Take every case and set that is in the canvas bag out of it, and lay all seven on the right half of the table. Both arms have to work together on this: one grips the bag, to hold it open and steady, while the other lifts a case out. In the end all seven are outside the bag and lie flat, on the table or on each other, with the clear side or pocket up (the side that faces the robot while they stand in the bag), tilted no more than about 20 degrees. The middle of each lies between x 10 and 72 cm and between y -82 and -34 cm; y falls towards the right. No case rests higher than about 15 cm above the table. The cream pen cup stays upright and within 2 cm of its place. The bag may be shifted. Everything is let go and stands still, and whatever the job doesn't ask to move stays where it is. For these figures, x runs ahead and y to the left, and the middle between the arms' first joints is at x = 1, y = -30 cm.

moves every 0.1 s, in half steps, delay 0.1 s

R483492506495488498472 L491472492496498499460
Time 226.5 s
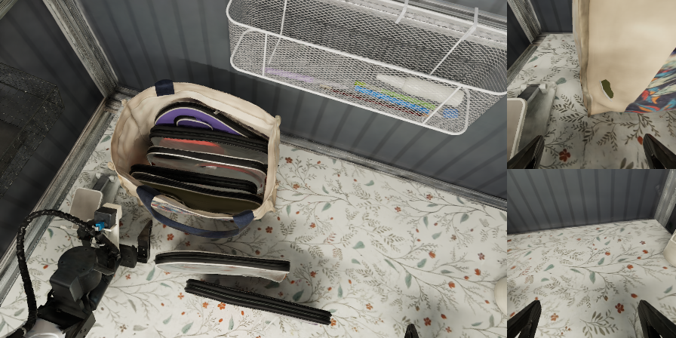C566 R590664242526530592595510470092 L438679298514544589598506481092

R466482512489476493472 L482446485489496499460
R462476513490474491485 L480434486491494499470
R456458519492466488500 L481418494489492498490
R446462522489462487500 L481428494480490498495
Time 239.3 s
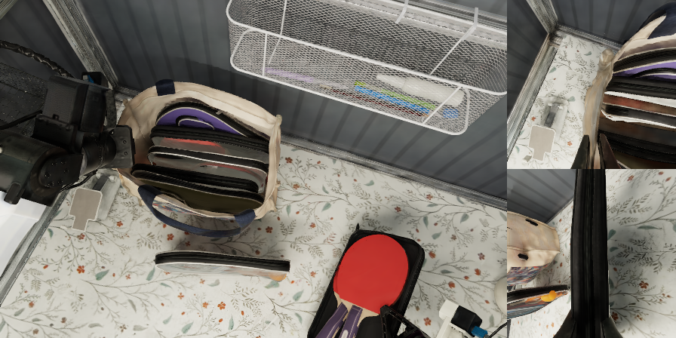C566 R568661255485557581567566466017 L443635323496582557600501505008

R525416593557552519490
R525414591558552520490
R525412591560554522490
R524408589562554521490
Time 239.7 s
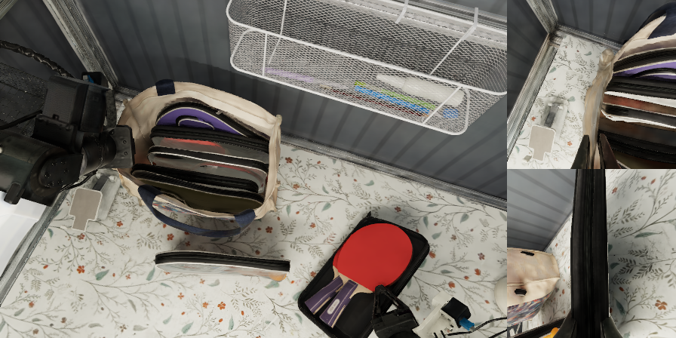C566 R569667263500553585551573455017 L443635323496582557600501505008

R521406588565554522490
R521406588564556520490
R523412587564558520490
R525420585564558520490
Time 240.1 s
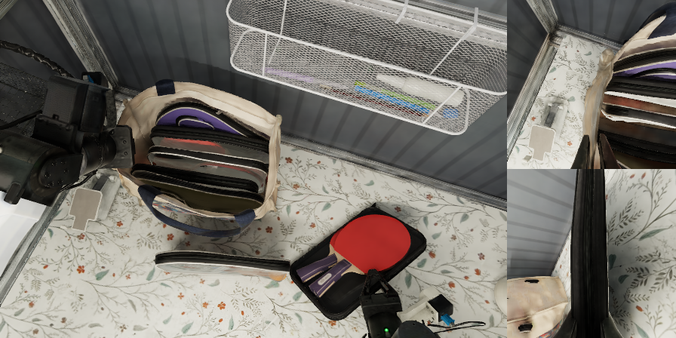C566 R568671272514546588532582452017 L443635323496582557600501505008

R523440574562558521490
R523458566558556522490
R524454551553546518490
R526464533545536514490
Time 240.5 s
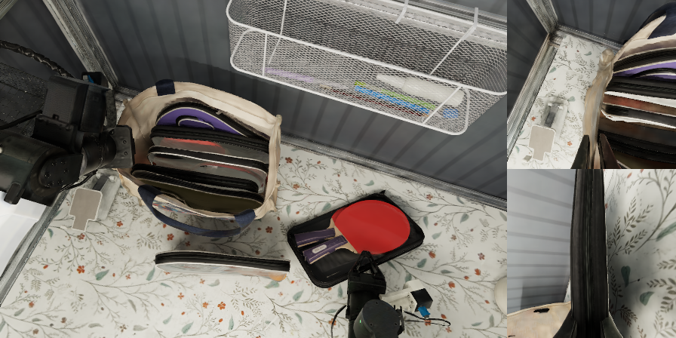C566 R567676281530535589515590459017 L443635323496582557600501505008

R526472521537528509490
R525480517532522506490
R523484513525520504490
R520482510520516504490
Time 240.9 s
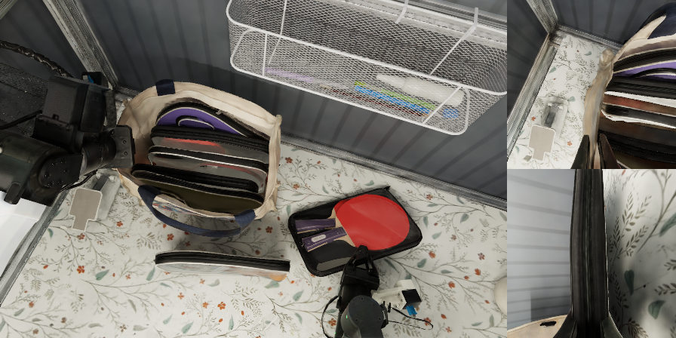C566 R567679283534528590509594467016 L443635323496582557600501505008

R519486506518514502490
R518490504515512501490
R518492502513512500490
R517496501510510499490
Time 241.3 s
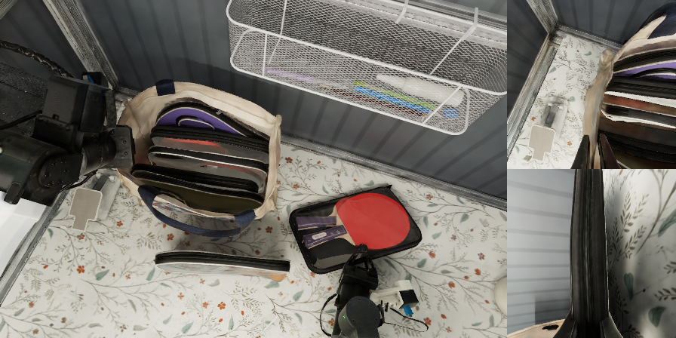C566 R567681284535525590508595470016 L443635323496582557600501505008

R517500501508510499490
R515504501506510500490
R515504499504510501490
R515500499504510499490
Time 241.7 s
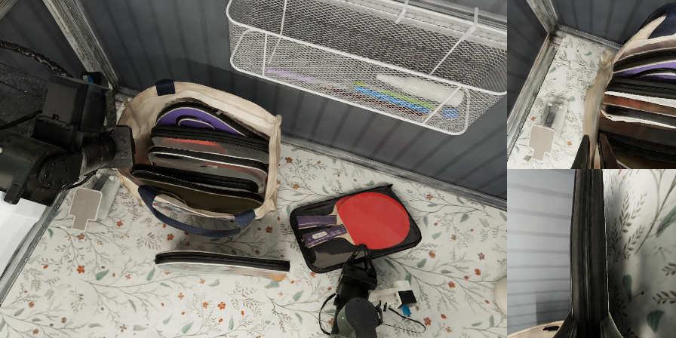C566 R568682284536523590508596473016 L443635323496582557600501505008

R514500497502508499490
R514498497502508499490
R514498497502508499490
R514498497502508499490
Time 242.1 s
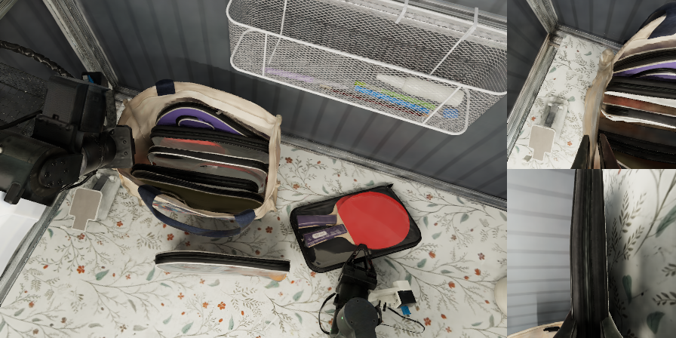C566 R568682284536522590507596473016 L443635323496582557600501505008

R514498497502508499490
R514498497500508500490
R514498497500508500490
R511498496500508500490
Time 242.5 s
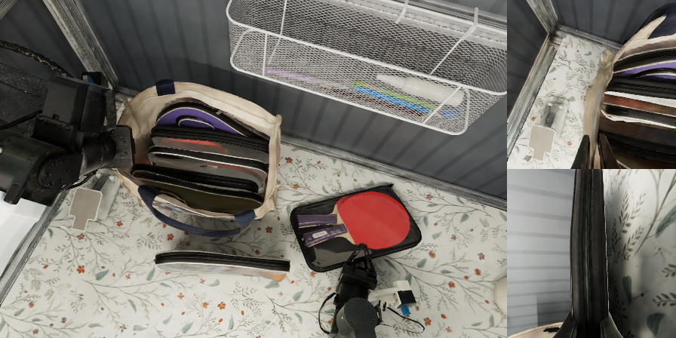C566 R568682285537522590507596474016 L443635323496582557600501505008

R511498496499506498490
R509498497
R508498497
R508498497
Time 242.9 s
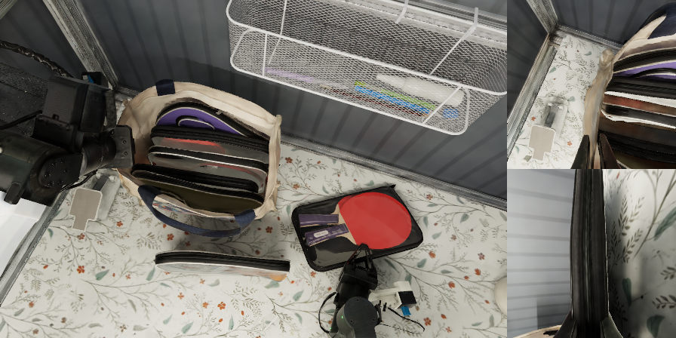C566 R569682284539522590507596473016 L443635323496582557600501505008

R506498498
R504498499
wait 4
R502498499500500500526
R502498499500500500526
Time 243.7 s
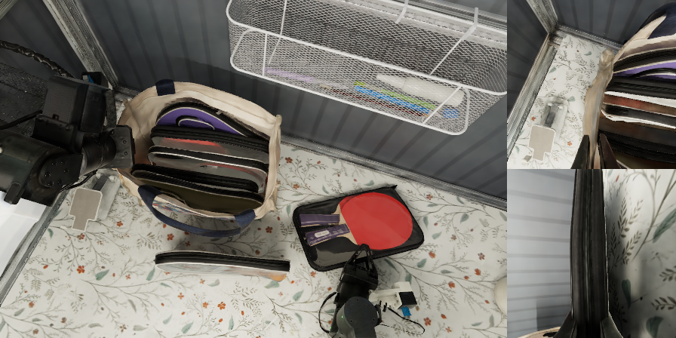C566 R569682284540523589507596473021 L443635323496582557600501505008

R500496500502500499521
R485486507509494501500
R476482510510490503500
R476482510510490503500
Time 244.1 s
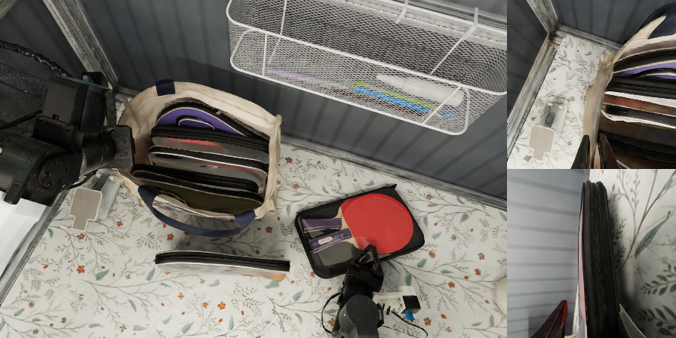C566 R573684283544525586506595469042 L443635323496582557600501505008

R469480483496490499500
R458480457480490496500
R451464436468492494500
R453438436468494494500
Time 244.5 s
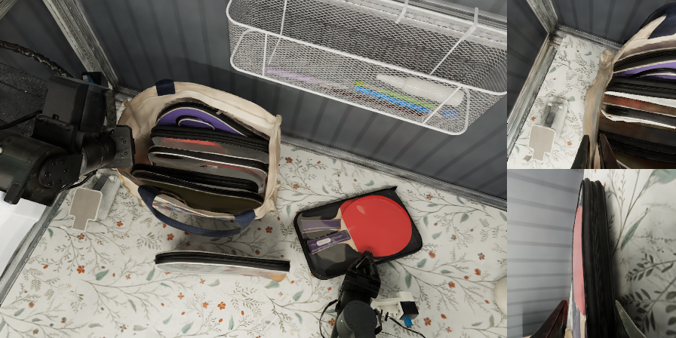C566 R570685278542531585508593463042 L443635323496582557600501505008

R462406452478490491518
R471398459483486487518
R473424469480474479509
R464460476475464475500
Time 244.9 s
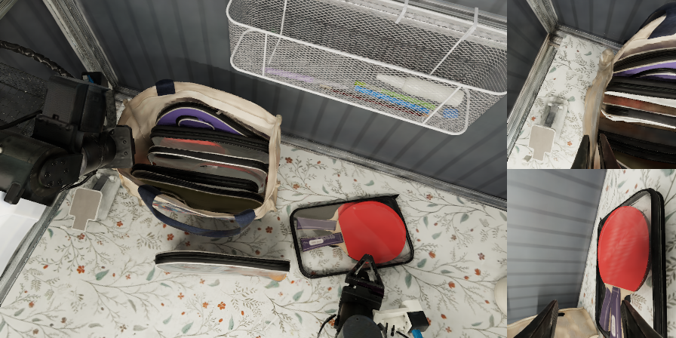C566 R563662273538529588515592463059 L443635323496582557600501505008

R456492483471454472500
R452502489473450469500
R451498491479446469500
R449490494483446470500
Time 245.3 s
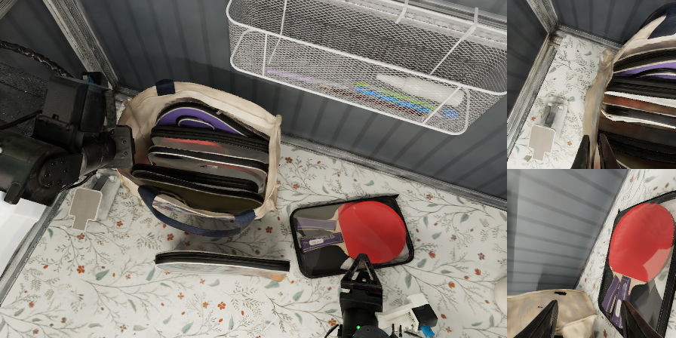C566 R557658272524532592535585461059 L443635323496582557600501505008

R453488497486446471500
R453488497486446471500
R451488500488444470500
R450480502490444472500
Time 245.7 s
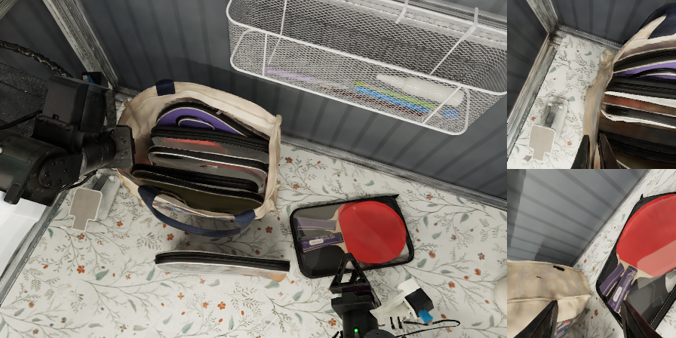C566 R552657273506534594555577468059 L443635323496582557600501505008

R448470507495444472500
R447466505497444473500
R448468503497442473500
R449472500497442473500
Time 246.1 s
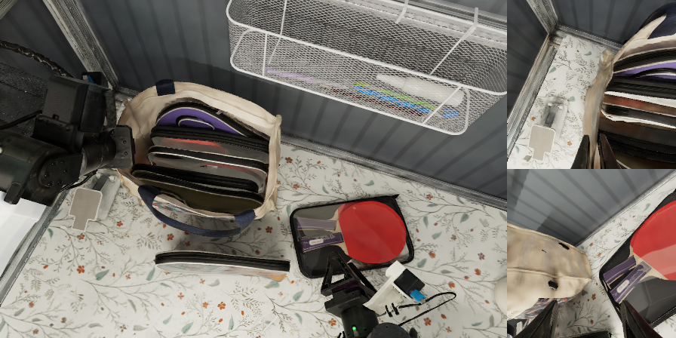C566 R546654275488536593571568483059 L443635323496582557600501505008

R449474500497444473500
R446476497497444473500
R446484495497442473500
R449492494495442474500
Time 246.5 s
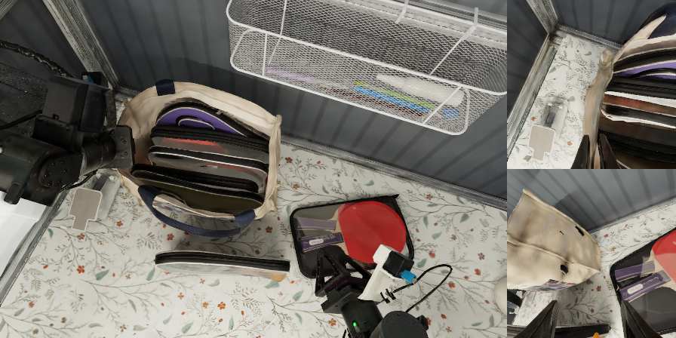C566 R540649276471536589582558503059 L443635323496582557600501505008

R451500493494444475500
R449508492492444475500
R447516488490444476500
R449516486490442476500
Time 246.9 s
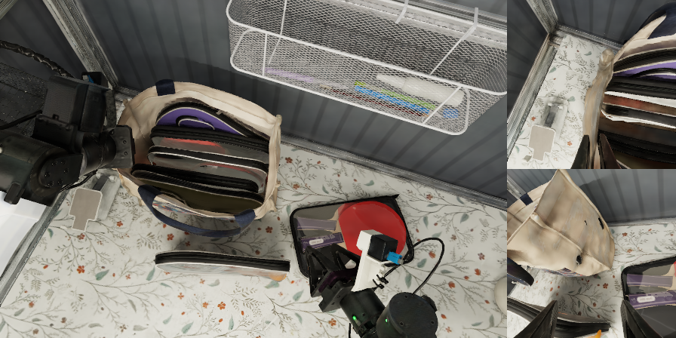C566 R534645278456539581585546525059 L443635323496582557600501505008

R450516483492442475500
R451516481492442475500
R450516477492444477500
R449516475490444478500
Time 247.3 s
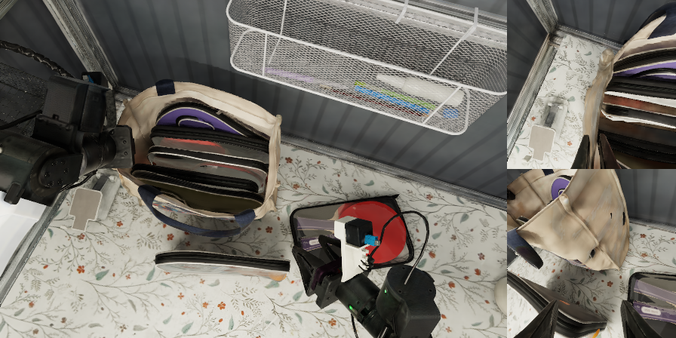C566 R529644280444545569583533546059 L443635323496582557600501505008

R448518471490442478500
R445518470490442478500
R441520463491440480500
R439522457489440480500
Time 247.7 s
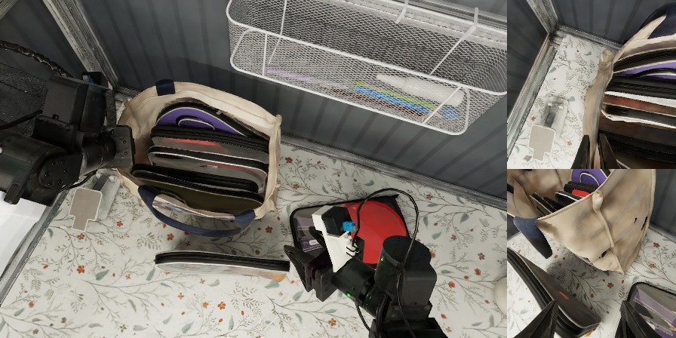C566 R524643281436551557573520565059 L443635323496582557600501505008

R440522455489440480500
R441520452489442480500
R443522450489442480500
R443522445490442482500
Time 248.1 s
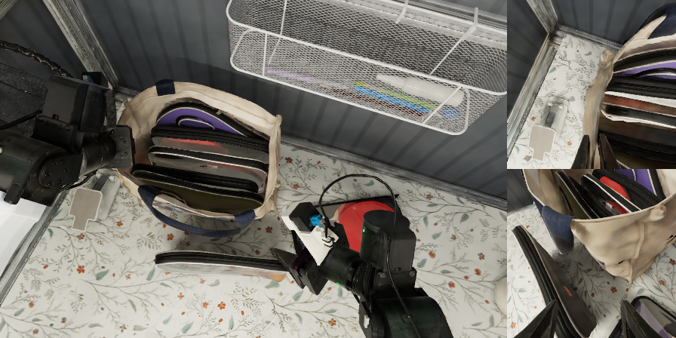C566 R517643281431559542557507582059 L443635323496582557600501505008

R447524444488444483500
R453524442487450486500
R459522442484456491500
R465522442483464493500
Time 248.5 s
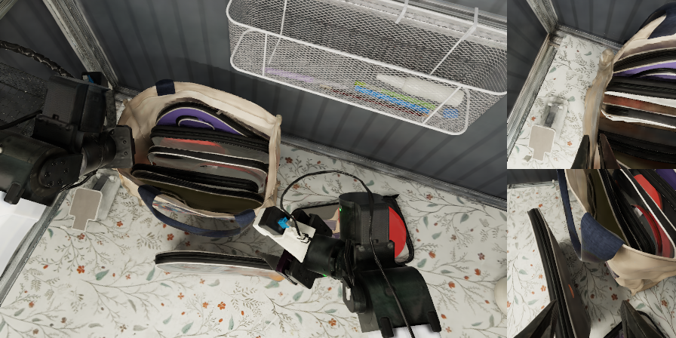C566 R511644280430565529537498593059 L443635323496582557600501505008

R471518446484468495500
R472518448484472495500
R471516453484472495500
R472516455484476495500
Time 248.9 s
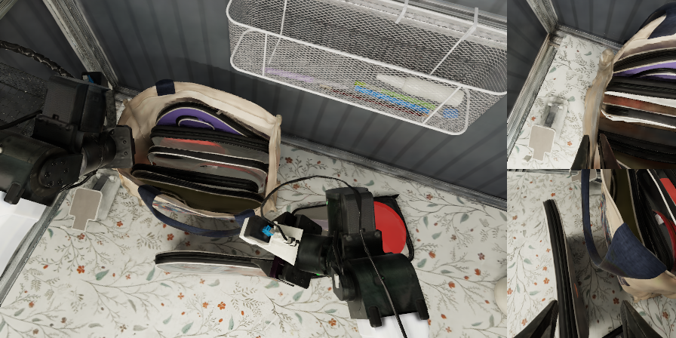C566 R508644278430568522524494597059 L443635323496582557600501505008

R479518456482482498500
R487520456478488499500
R493518460479492501500
R495516466479496501500
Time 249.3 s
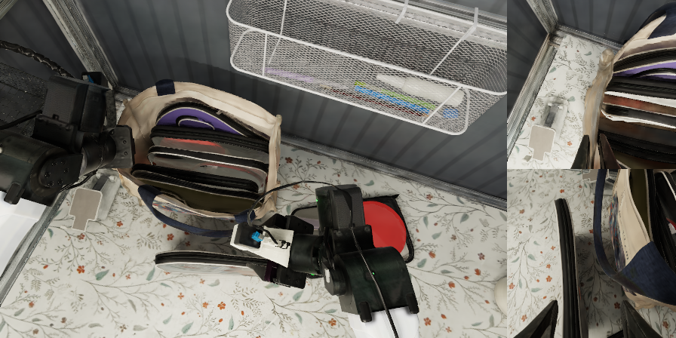C566 R506644277430569518518492598059 L443635323496582557600501505008

R493514468480496503500
R493514468480498503500
R493512473482498502500
R492508475484498503500
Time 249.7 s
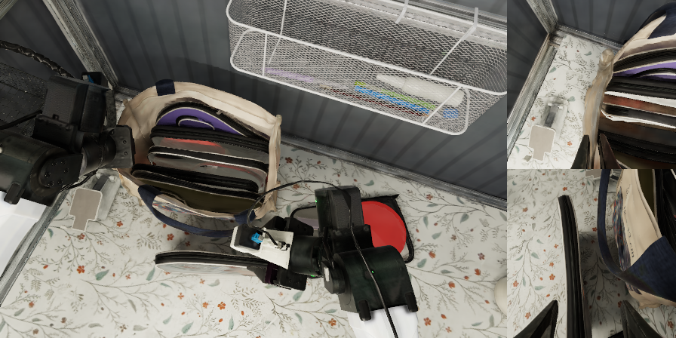C566 R506645275431571515517496598059 L443635323496582557600501505008

R494504481489498504500
R494500487493498504500
R498496494
R499496498
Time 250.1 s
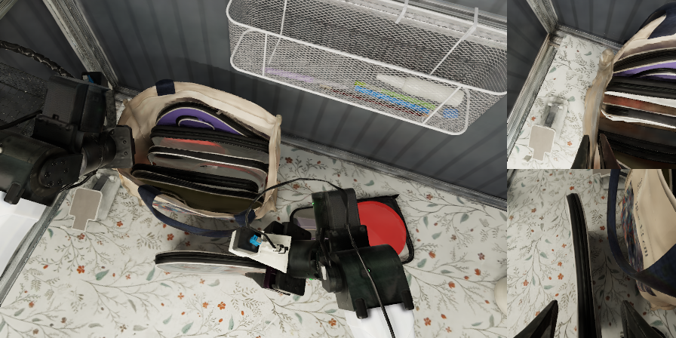C566 R505646273430570511516501599059 L443635323496582557600501505008

hold
hold
hold
R490524501501492496493
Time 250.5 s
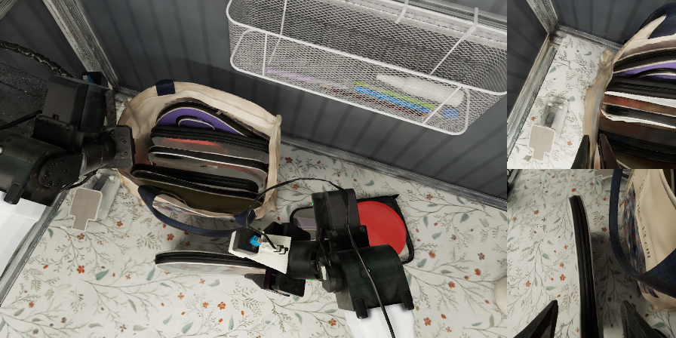C566 R505646273429570510516502599059 L443635323496582557600501505008

R478544499500486494493
R477546500500484494495
R475550494497488492493
R478538497500492494494
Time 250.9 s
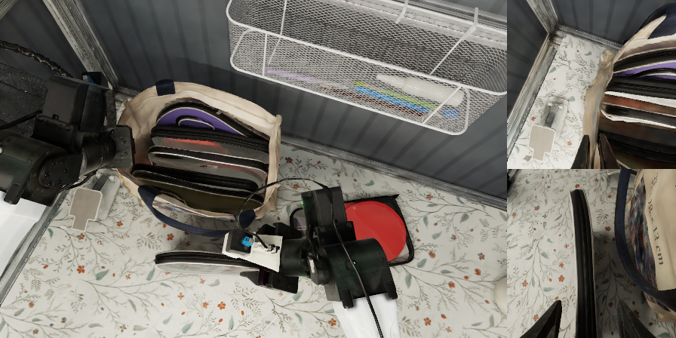C566 R501652273430571505510503599049 L443635323496582557600501505008

R481530500502494495500
R488528502504496494500
R491534505502498495500
R491534505
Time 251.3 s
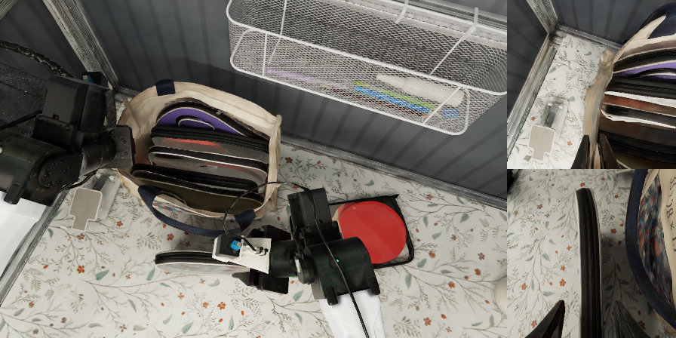C566 R498655272430571503507504600047 L443635323496582557600501505008

R491526510505500496500
R490524508505500496500
R490524508504502494500
R490520508504502494500
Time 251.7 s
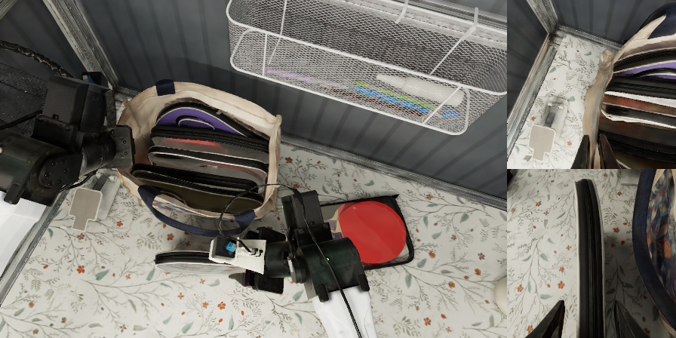C566 R496659272430571502506503600047 L443635323496582557600501505008

R494514508504502494500
R498510507504502494500
R503510508502504495500
R504510507502504495500
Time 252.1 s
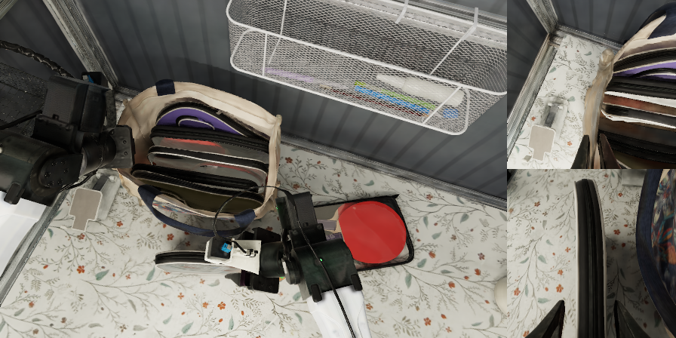C566 R495659272429571503506502600047 L443635323496582557600501505008

R504510505502504495500
R506508504502502495500
R506502504502502495500
R504500501
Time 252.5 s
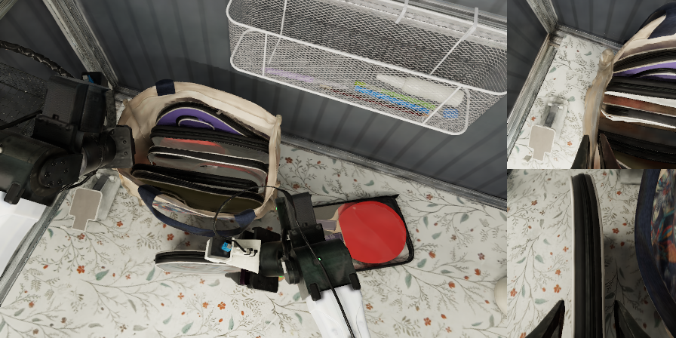C566 R495661273430571503507502600047 L443635323496582557600501505008

R504500501
R504498501
R502496499
R502496499
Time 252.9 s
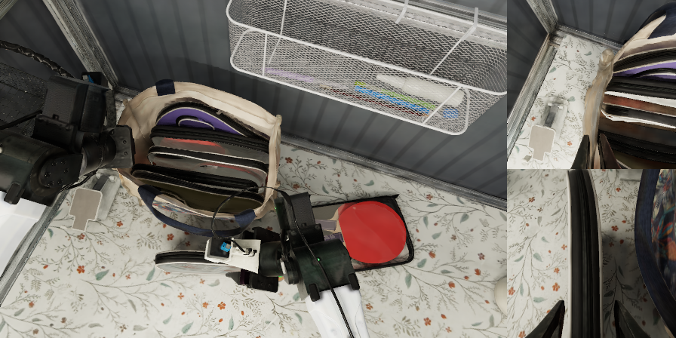C566 R495661273431572504507501600047 L443635323496582557600501505008

R502496499
R501496497
R499496498
R499496498
R499494498
R499494498
R499494498500500500460
R499494498500500500460
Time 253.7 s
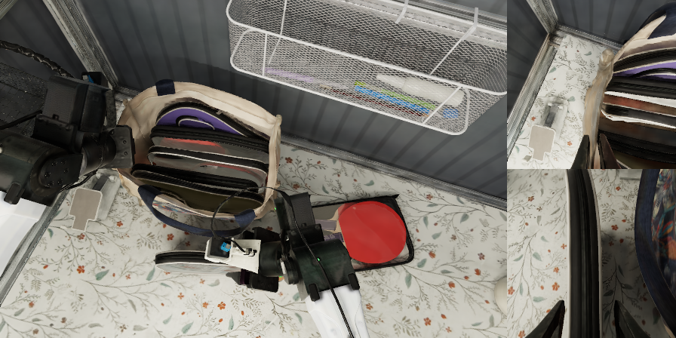C566 R495661273431573503507502600028 L443635323496582557600501505008

R501496502501500502472
R498500501501498502481
R498500501501498502481
R496500501501498502481
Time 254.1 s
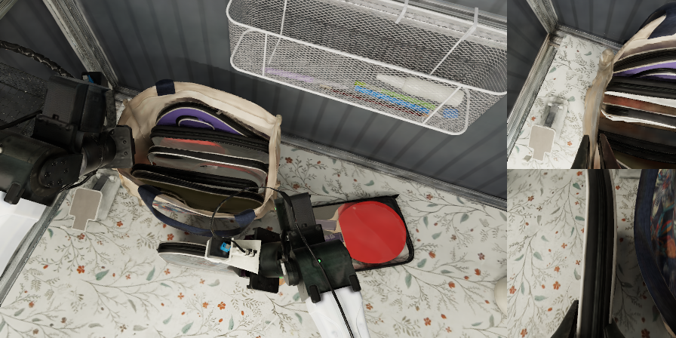C566 R496661273432573504508502600019 L443635323496582557600501505008

R511472496
R522446490
R544414479498506507490
R564390478498514511490
R576390470495522516490
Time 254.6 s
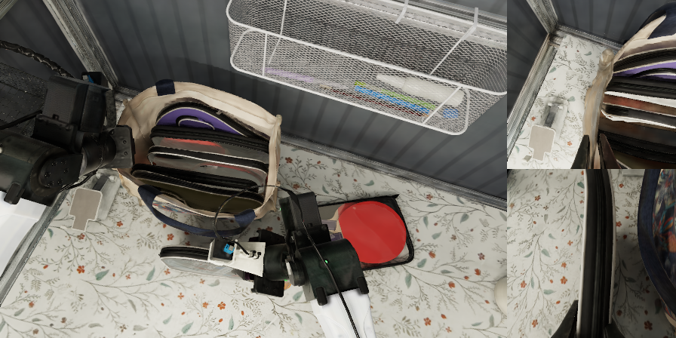C566 R501657270434575502510506599019 L443635323496582557600501505008

R574382462495528523490
R556388460496526527490
R543396464500530532490
R542410469501534535490
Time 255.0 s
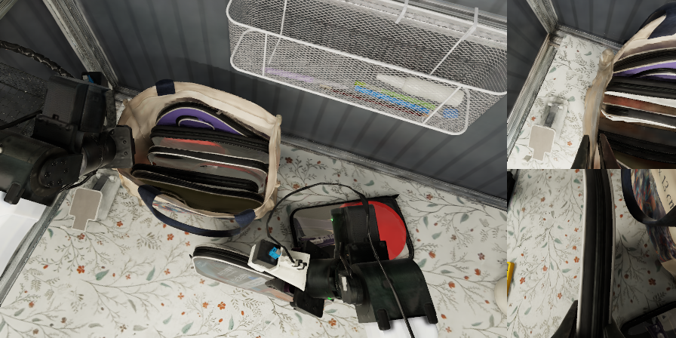C566 R514648264433574507524514596019 L443635323496582557600501505008

R526428478504528530490
R535426484507532532490
R539424489509536533490
R548428479506542536490
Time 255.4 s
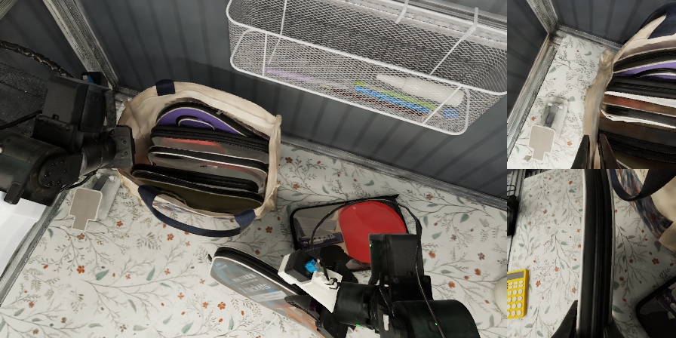C566 R523645257429568516542523588019 L443635323496582557600501505008

R552426480508546537490
R549426488513546538490
R544430493515546537490
R539434504515544537490
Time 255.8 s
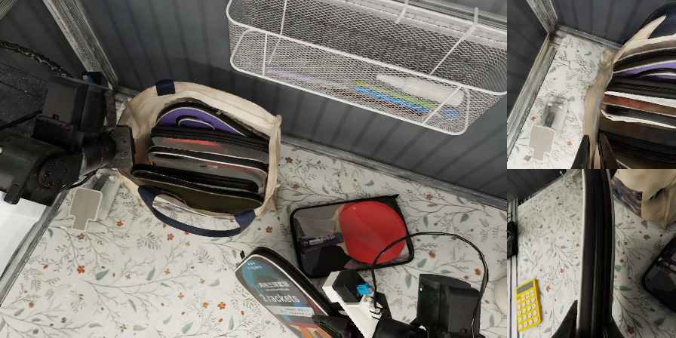C566 R533643250429563530560531574018 L443635323496582557600501505008

R539436510517544537490
R538438519519544536490
R536438524520546535490
R532436531522546533490
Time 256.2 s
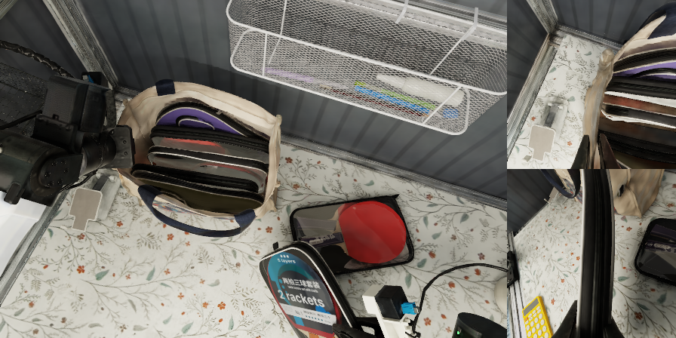C566 R542643247433556549574543552018 L443635323496582557600501505008

R533436540524546532490
R535436547527548529490
R540438554528550526490
R541440558529552524490
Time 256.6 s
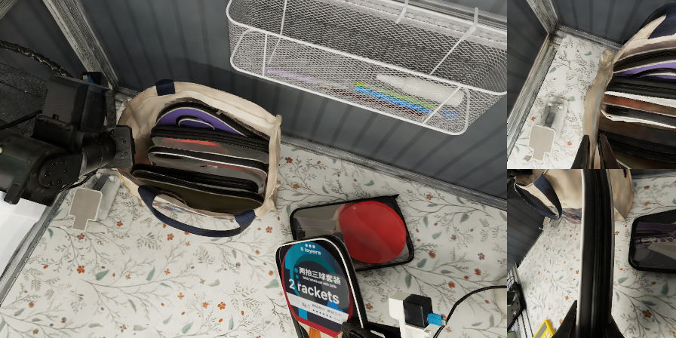C566 R546645248440548563577555531018 L443635323496582557600501505008

R543434564531554523490
R543432565533554523490
R542426568537556521490
R538424569539556521490
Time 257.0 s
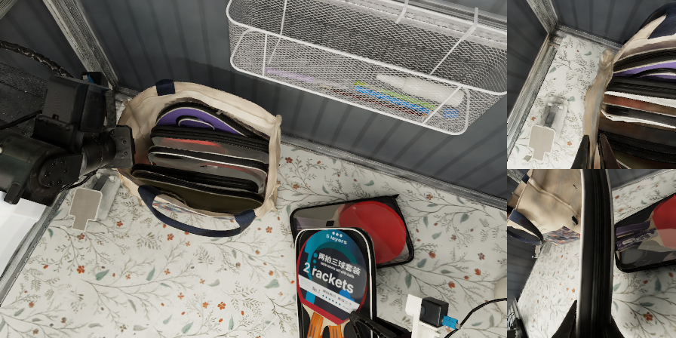C566 R551649252454545576576564508018 L443635323496582557600501505008

R537420570541556520490
R537420572543556521490
R542424574543558521490
R542432574543560521490
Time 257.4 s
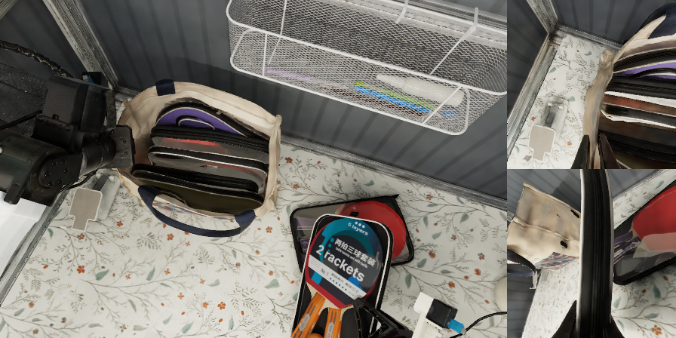C566 R553650257470540587570571492018 L443635323496582557600501505008

R543434572544560523490
R543432570544562523490
R544426567548562524490
R546422567550564523490
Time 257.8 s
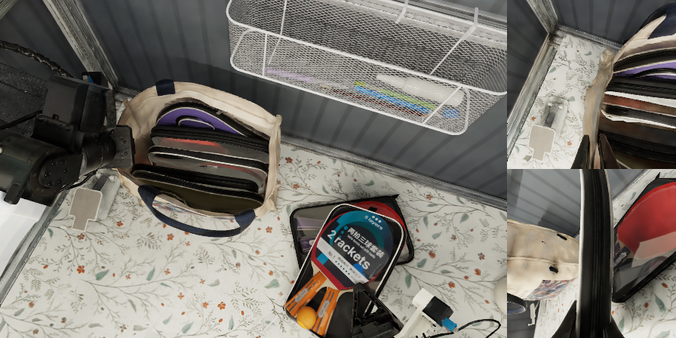C566 R556656263489539592559577475018 L443635323496582557600501505008

R547420564553564524490
R548422562553566524490
R547418562555566526490
R545414565558566527490
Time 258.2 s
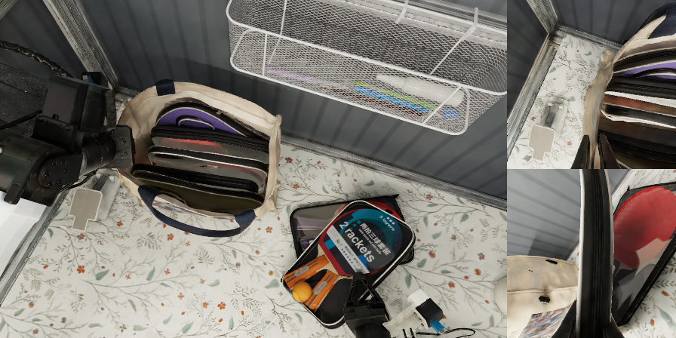C566 R558664268509538592544581462018 L443635323496582557600501505008

R546406567562568527490
R546410567566568526490
R546420560564570527490
R544444555564570527490
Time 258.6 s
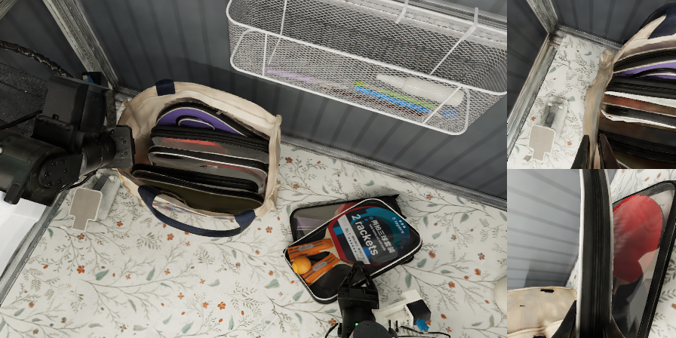C566 R561668275530533589527587458018 L443635323496582557600501505008

R543462547562568526490
R539454535555556519490
R537466521547544514490
R535474511541536507490
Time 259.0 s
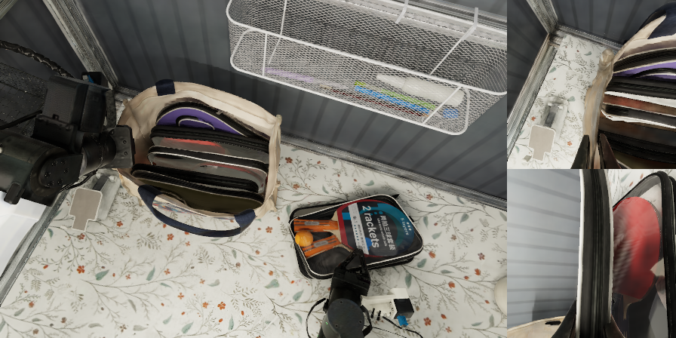C566 R562673280545527585511593465018 L443635323496582557600501505008

R531482511538530506490
R526488508531526504490
R523486507526522502490
R523488505522520501490
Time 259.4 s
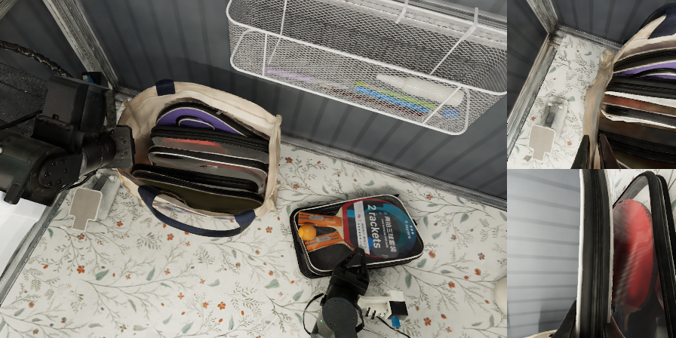C566 R564675281550521584507596472018 L443635323496582557600501505008

R522492503519518500490
R520496502517516501490
R520500502515516499490
R520502502513514500490
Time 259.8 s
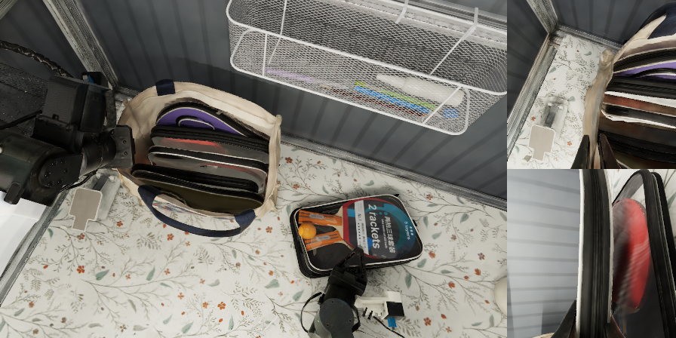C566 R563677281551518584506597475019 L443635323496582557600501505008

R520506502510514499490
R520508502510514499490
R520506502508514499490
R519504500506512498490
